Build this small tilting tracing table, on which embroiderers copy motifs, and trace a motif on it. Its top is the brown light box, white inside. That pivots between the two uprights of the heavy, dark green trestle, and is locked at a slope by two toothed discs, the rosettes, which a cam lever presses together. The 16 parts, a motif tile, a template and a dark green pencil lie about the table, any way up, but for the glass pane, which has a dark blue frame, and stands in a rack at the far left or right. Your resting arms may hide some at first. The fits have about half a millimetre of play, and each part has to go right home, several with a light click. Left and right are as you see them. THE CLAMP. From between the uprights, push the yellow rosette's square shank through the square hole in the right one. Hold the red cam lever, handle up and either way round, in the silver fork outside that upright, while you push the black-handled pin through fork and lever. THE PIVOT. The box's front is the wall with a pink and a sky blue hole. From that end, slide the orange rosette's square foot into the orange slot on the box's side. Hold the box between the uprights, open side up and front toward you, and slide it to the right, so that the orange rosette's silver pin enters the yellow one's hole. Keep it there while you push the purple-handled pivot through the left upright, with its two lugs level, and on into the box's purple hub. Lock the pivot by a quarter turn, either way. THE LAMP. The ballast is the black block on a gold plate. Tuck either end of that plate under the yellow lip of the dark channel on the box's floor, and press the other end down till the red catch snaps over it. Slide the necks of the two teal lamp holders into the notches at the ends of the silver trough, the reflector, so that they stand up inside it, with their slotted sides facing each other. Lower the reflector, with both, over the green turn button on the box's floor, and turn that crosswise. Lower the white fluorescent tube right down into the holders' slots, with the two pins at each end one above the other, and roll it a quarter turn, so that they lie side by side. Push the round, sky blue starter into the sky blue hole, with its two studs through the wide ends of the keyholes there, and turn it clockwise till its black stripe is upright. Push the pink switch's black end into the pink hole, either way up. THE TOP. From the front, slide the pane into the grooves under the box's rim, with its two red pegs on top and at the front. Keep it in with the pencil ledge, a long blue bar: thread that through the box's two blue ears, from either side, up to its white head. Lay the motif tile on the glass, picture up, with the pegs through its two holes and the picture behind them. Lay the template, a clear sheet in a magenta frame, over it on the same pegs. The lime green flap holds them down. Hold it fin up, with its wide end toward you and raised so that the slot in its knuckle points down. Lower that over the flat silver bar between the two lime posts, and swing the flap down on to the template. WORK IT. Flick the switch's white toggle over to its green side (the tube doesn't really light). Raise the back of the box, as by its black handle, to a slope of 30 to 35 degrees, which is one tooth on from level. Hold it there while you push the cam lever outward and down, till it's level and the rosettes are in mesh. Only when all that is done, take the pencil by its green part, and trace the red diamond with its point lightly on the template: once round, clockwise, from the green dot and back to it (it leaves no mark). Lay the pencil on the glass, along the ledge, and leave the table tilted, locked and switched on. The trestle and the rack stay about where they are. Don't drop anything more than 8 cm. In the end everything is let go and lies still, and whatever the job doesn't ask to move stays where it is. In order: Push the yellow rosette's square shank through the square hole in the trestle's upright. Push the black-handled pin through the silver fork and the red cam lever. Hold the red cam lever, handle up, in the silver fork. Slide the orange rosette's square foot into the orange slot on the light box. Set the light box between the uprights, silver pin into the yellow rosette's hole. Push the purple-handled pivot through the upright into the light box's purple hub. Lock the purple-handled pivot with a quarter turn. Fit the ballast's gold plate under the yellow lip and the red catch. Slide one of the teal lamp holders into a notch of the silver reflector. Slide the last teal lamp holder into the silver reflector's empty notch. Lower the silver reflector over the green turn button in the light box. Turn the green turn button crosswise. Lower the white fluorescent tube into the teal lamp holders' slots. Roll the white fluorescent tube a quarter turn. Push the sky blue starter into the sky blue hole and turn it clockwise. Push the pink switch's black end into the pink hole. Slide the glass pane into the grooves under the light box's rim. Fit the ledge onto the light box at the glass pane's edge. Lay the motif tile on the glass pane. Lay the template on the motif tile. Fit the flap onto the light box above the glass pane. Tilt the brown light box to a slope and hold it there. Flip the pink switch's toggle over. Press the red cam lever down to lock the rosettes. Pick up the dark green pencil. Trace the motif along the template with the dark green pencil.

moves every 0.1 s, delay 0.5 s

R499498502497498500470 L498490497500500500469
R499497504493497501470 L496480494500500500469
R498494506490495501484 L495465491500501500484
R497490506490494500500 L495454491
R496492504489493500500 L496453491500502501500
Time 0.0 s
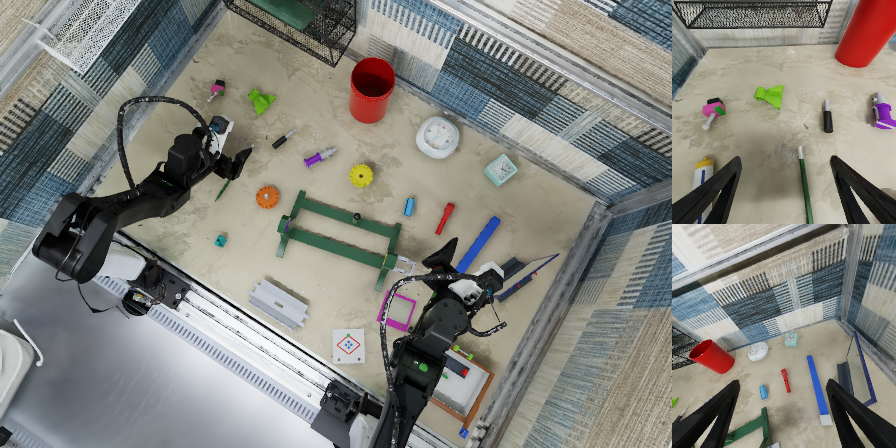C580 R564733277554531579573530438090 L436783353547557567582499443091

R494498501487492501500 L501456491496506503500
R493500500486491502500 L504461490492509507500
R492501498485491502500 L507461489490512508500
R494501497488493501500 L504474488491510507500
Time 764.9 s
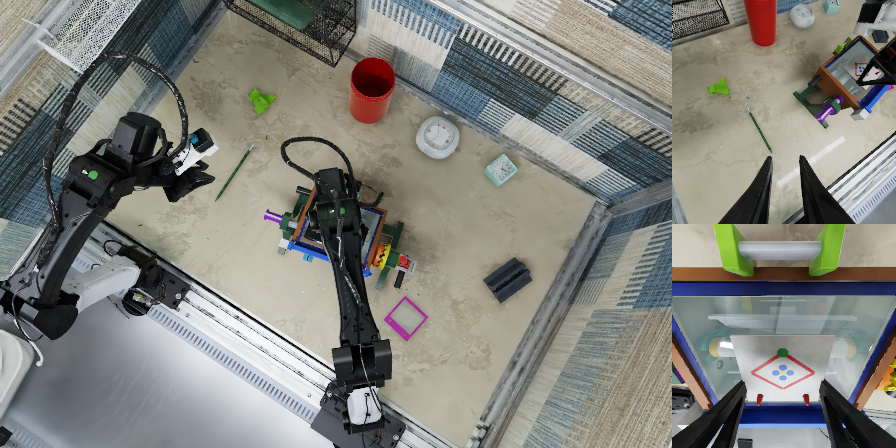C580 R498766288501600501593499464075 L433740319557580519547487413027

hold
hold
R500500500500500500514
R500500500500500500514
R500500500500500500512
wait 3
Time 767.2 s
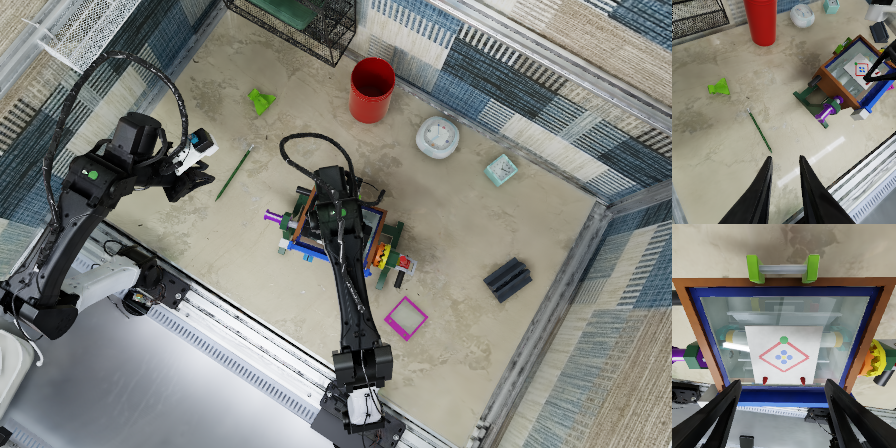C580 R498760289501600503593500464087 L433740319557580519547487413027

R501506501
R500504501
hold
hold
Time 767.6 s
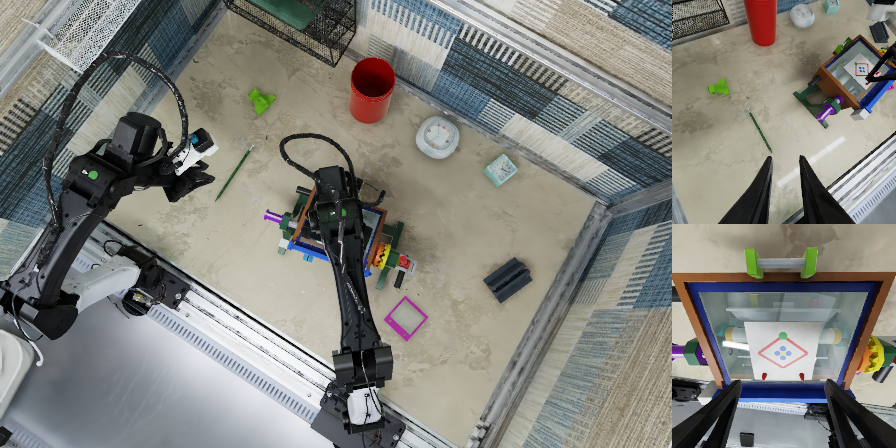C580 R498759288501600503593500464087 L433740319557580519547487413027

hold
R508486492501501499500
R516473483500502499500
R524469473500504499500
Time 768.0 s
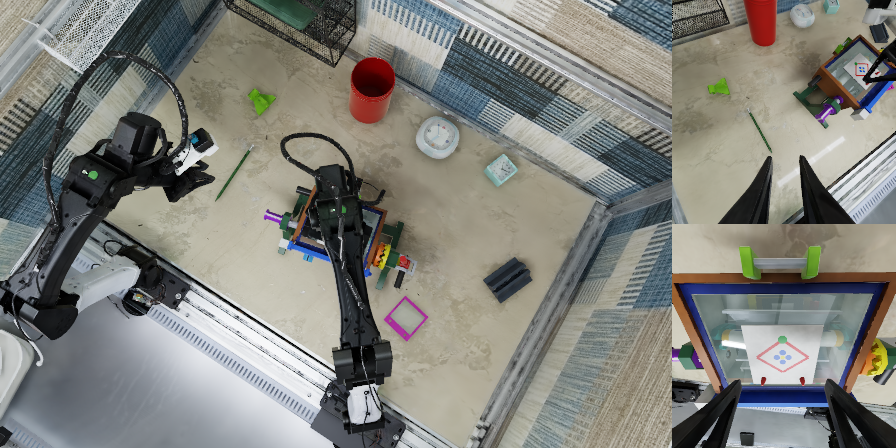C580 R499761288501600501593499464087 L433740319557580519547487413027

R528466465502505498500
R528468459502504498500
R526475455501503497500
R526483456500503497500
R526489455499504497500
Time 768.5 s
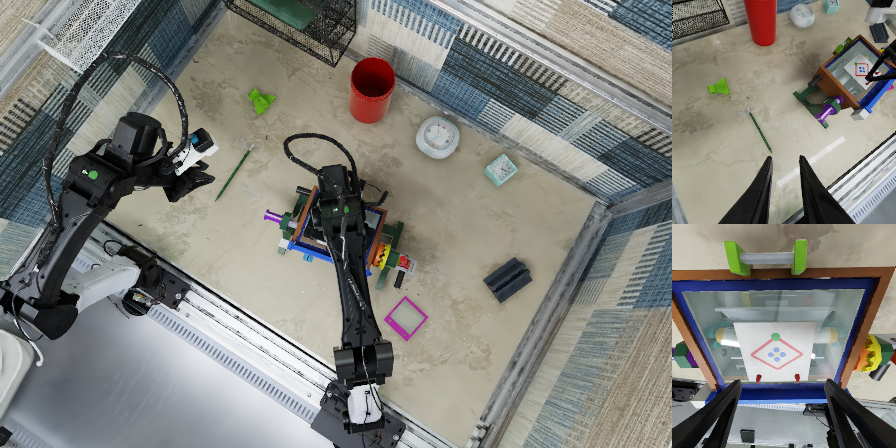C580 R501760287501600499593498462087 L433740319557580519547487413027

R526493456500504496500
R526496456501504496500
R525498456501504496500
R526504461502505497500
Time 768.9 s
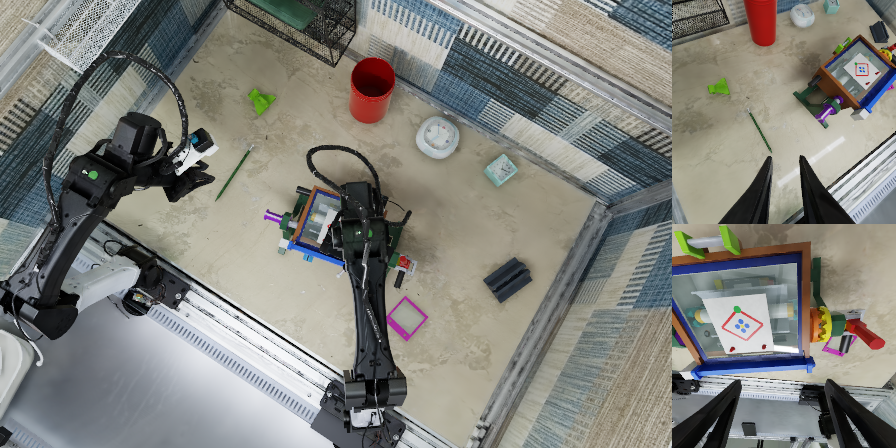C580 R510751274501600500590499456087 L433740319557580519547487413027

R526510465503506497500
R526516467503506497500
R526522475503507498500
R527526482504507498500
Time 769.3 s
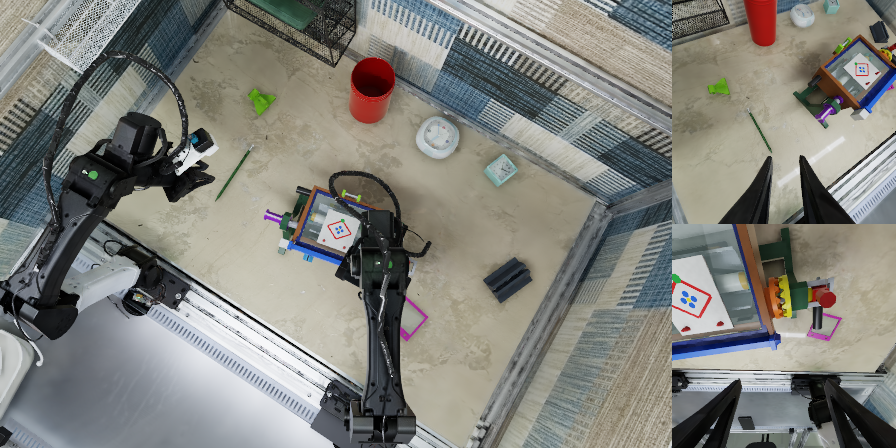C580 R517750262502600497587496450087 L433740319557580519547487413027

R528530487504507499500
R524534492505506499500
R521536496506505499500
R518538499506504499500
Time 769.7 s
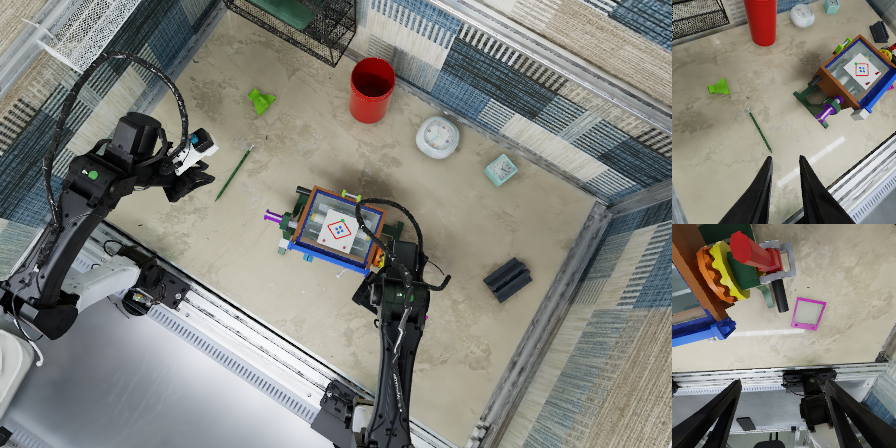C580 R525754249502600495582496442087 L433740319557580519547487413027

R514537502507502499500
R510534504507501498500
R506529505506499498500
R505524505506499498500
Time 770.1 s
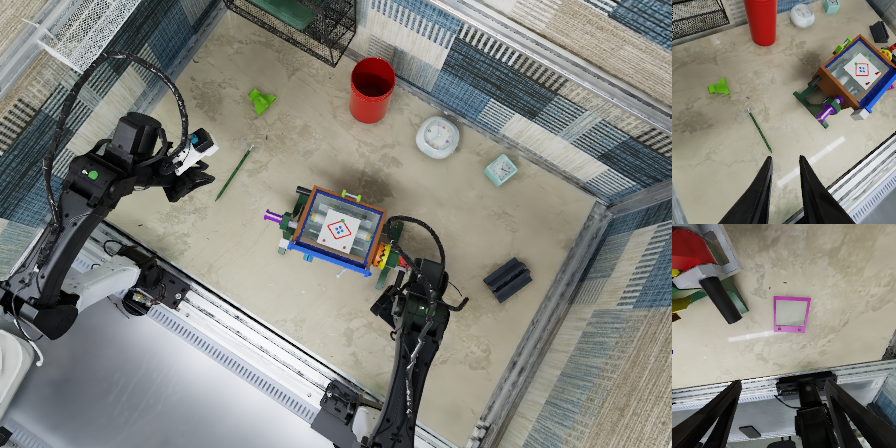C580 R533765243501600493575495434087 L433740319557580519547487413027

R504515505505499499500
R502514503504499499500
R501514502503499499500
R500516499
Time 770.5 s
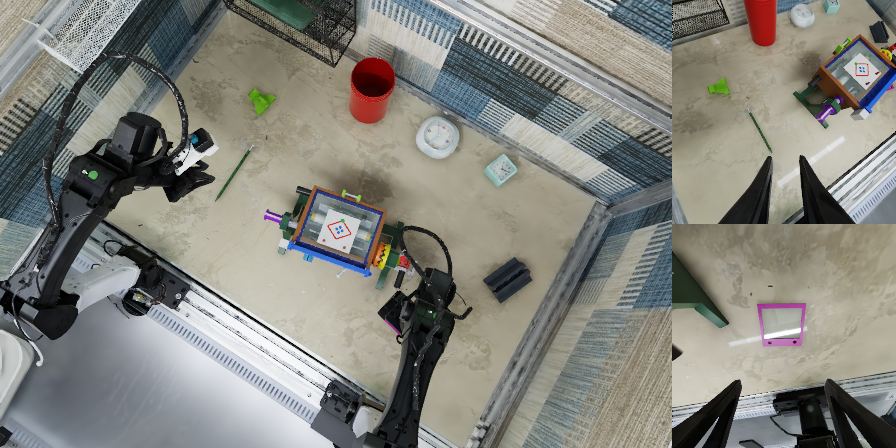C580 R537778241500600494571496430087 L433740319557580519547487413027

R500515499
R500513499
R500513499
R499513498
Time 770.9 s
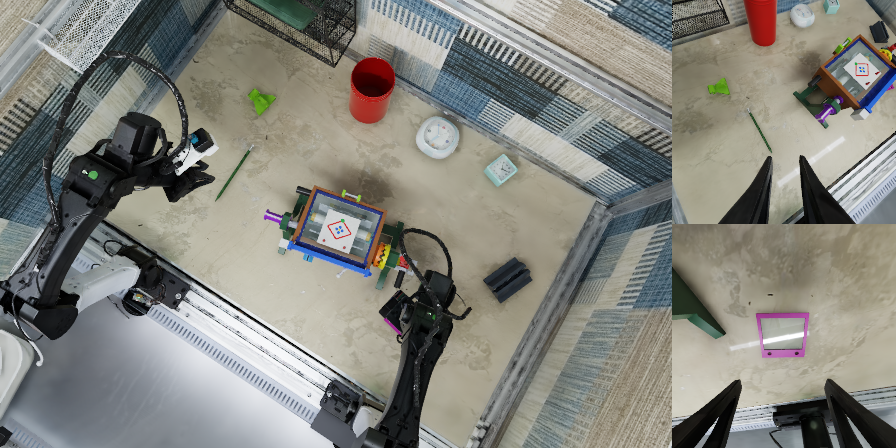C580 R538782242501600498571498430087 L433740319557580519547487413027

R499511498
R499508498
R499506499
R499505498
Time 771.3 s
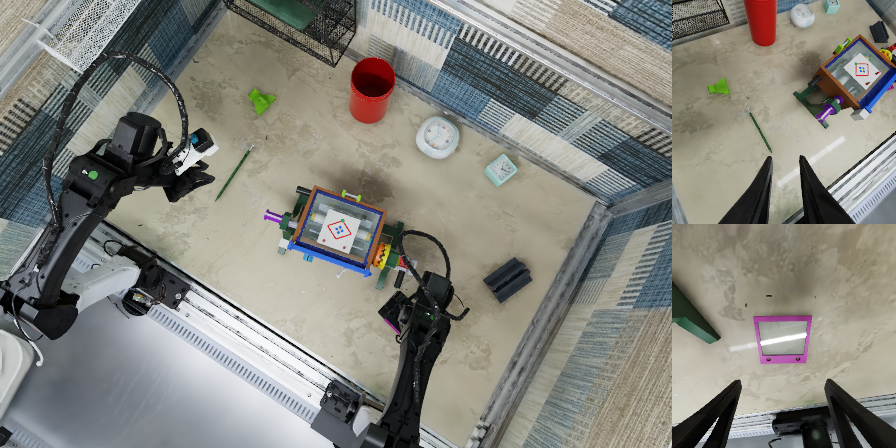C580 R538785242501600498571498430087 L433740319557580519547487413027

R499505497
R499503498
hold
hold
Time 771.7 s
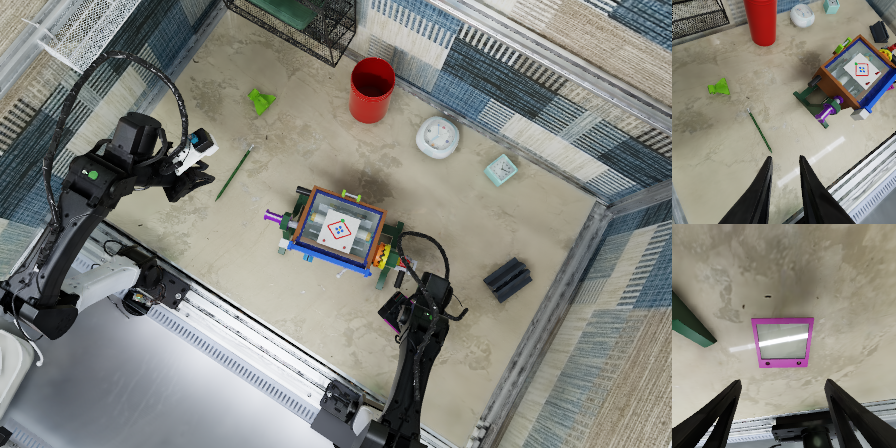C580 R538787242502600499571498430087 L433740319557580519547487413027

hold
hold
hold
hold
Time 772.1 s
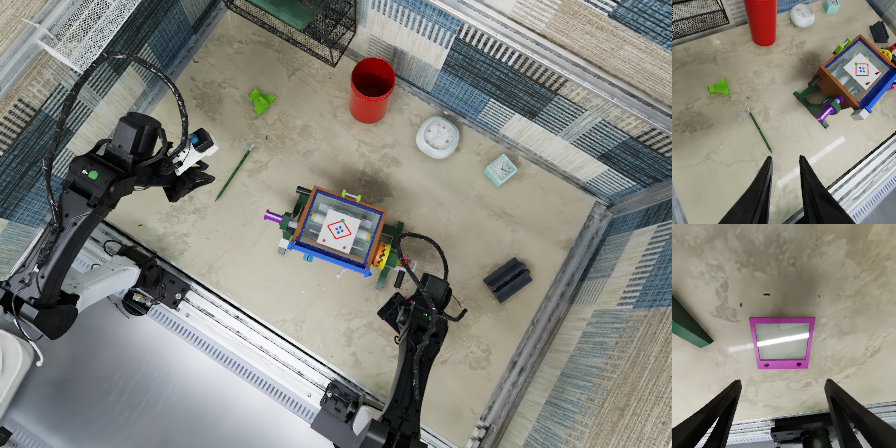C580 R538788242501600498572498430087 L433740319557580519547487413027

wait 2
R500509499
R500516499
R500520500
R501518503
R502516505
R502514505
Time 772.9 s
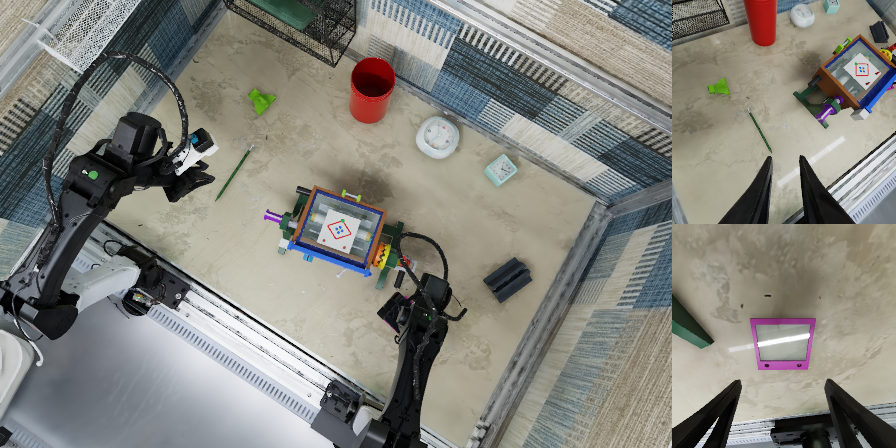C580 R538789242501600499572498430087 L433740319557580519547487413027

R502510504
R501510503
R501510503
R500509501
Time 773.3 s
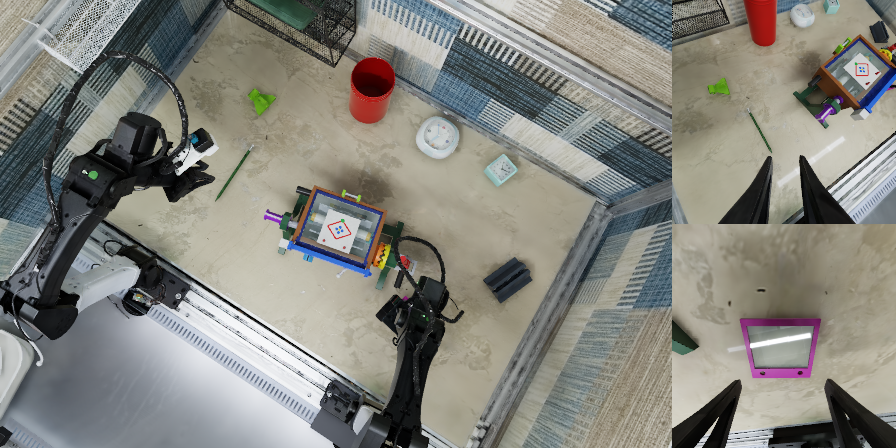C580 R538794241501600498572498430087 L433740319557580519547487413027

R500509501
R500509501
R500508501
R500506501
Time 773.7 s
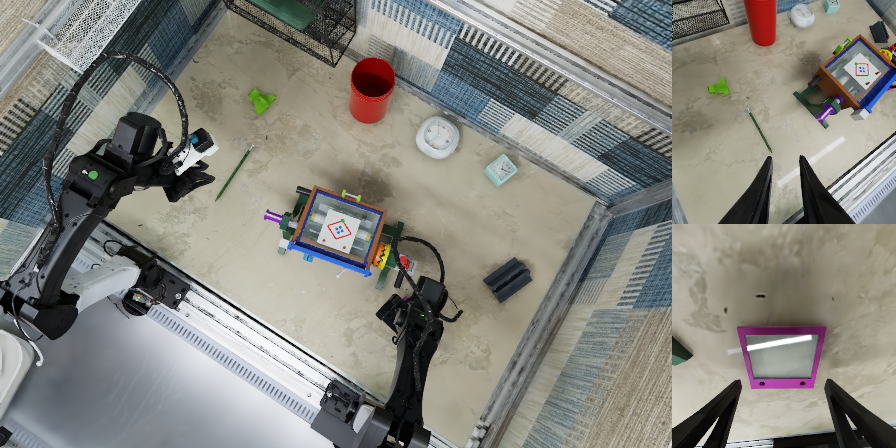C580 R538797241502600499572498430087 L433740319557580519547487413027

R500504501
R500503501
R500503500
R500503500
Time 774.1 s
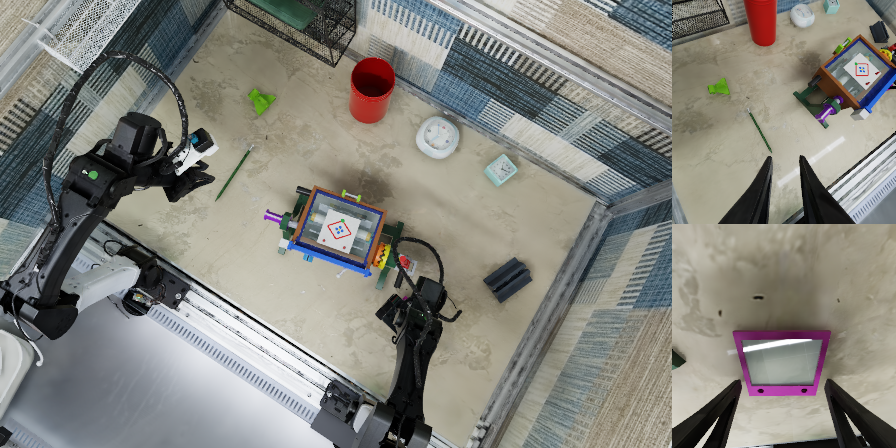C580 R538799241502600499572498430087 L433740319557580519547487413027

R500503500
hold
hold
hold
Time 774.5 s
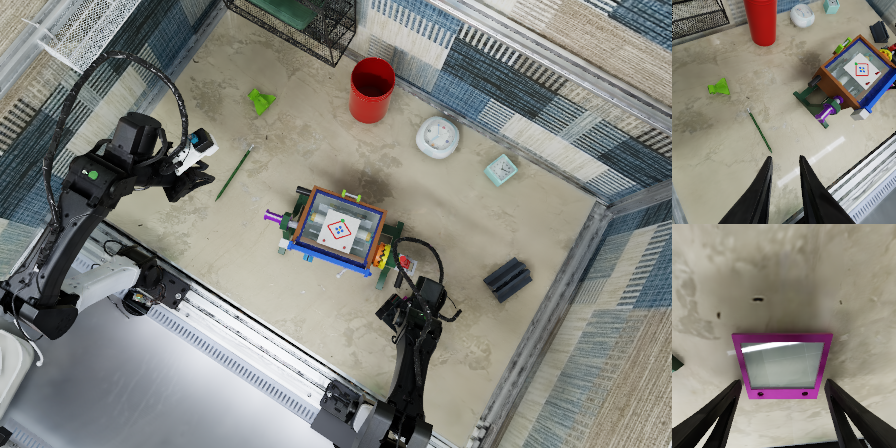C580 R538799242502600500572498430087 L433740319557580519547487413027

hold
hold
hold
hold
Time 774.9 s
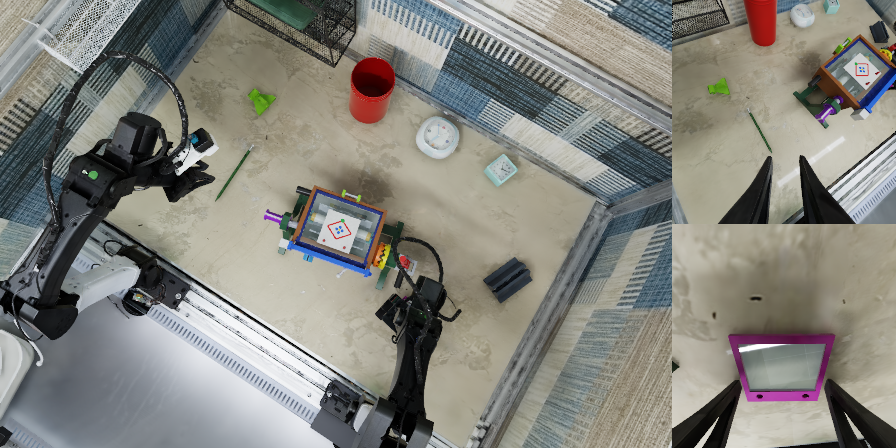C580 R538800241501600499572498430087 L433740319557580519547487413027

R500500501501500500460
R500500501501500500460
R500500499500500500460
R500500499500500500460
R500500499500500500460
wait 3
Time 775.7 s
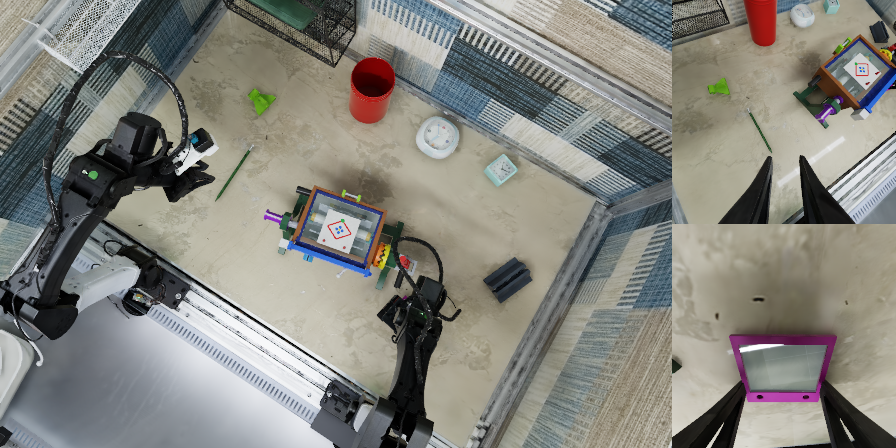C580 R538800242501600499572499430075 L433740319557580519547487413027

hold
R498491498499501500490
R497482496
R487473485492504497490
R479465477488506494490
R476457469484507489490
R477453461481509486490
R483444460482508483490
R488436462484506482490
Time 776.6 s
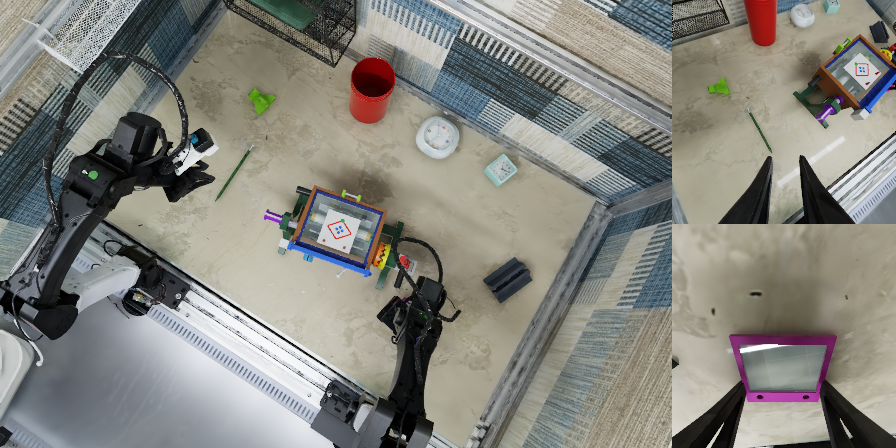C580 R537799240500600497571498430075 L433740319557580519547487413027

R493434483491500487490
R496436500496494493490
R499446518501490500490
R499456526503486504490
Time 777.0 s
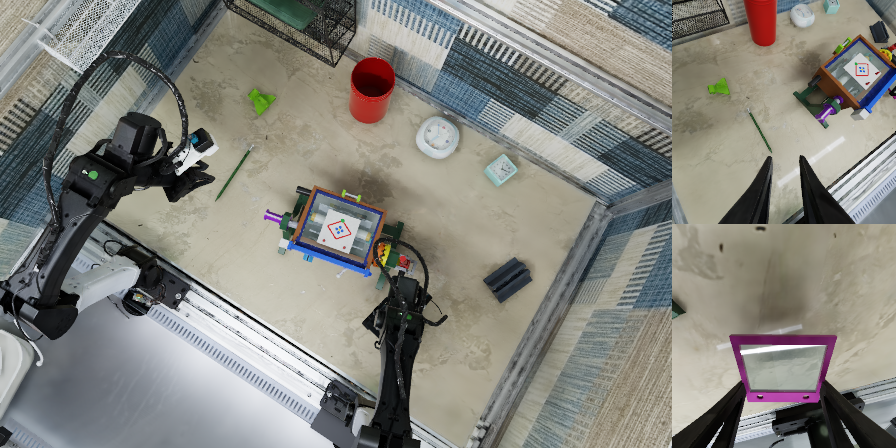C580 R528787233509598483569482430075 L433740319557580519547487413027

R498463532504482507490
R495465537506480509490
R494467538506482508490
R492471536506483507490
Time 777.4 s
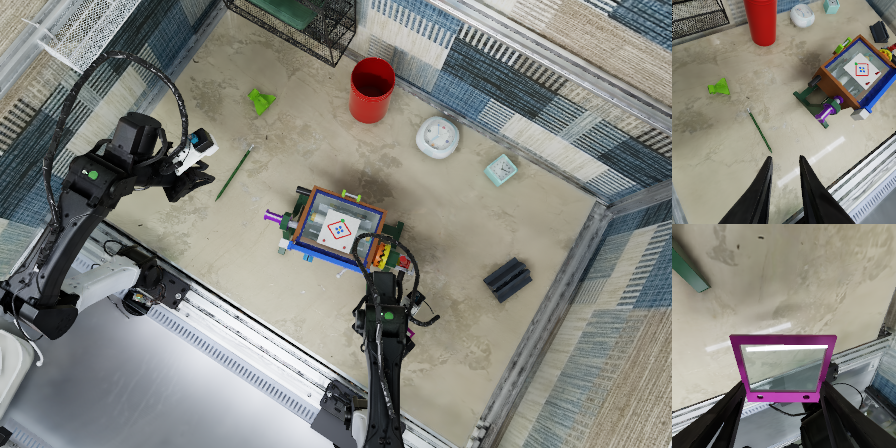C580 R525771234516597483570476432075 L433740319557580519547487413027

R490475532504485506490
R488478532504486505490
R487479534505487505490
R486480534505488505490
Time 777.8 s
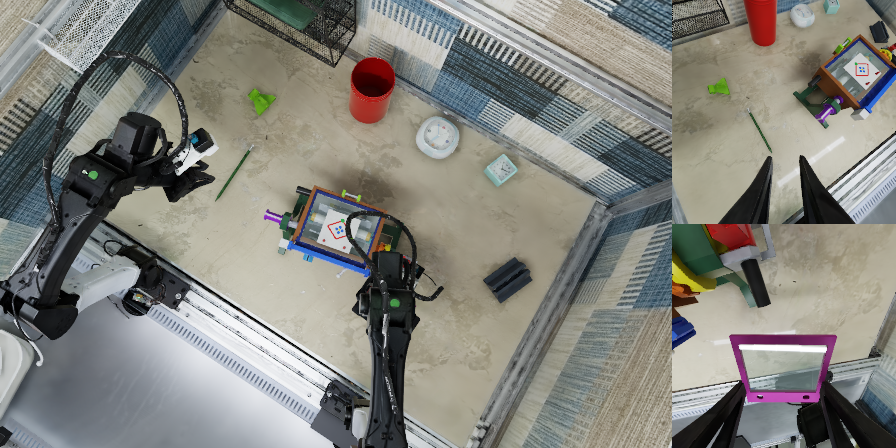C580 R525760247513599493581486443075 L433740319557580519547487413027

R482482535505488505490
R478484536505488505490
R477486534504488504490
R473493532502491503490
